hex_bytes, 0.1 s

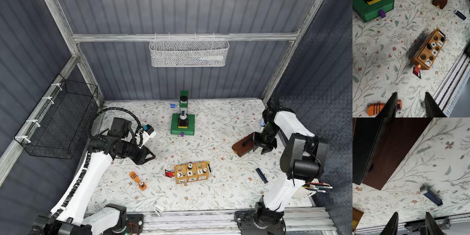R 408 781 418, -10 97 -20, 92 2 -39, 37. L -119 664 341, 58 79 23, 67 -29 -69, 35. Camera 880, -1 77 63, 100 1 0

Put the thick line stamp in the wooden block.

79982C8307D280A7159A98008008008008008009DA
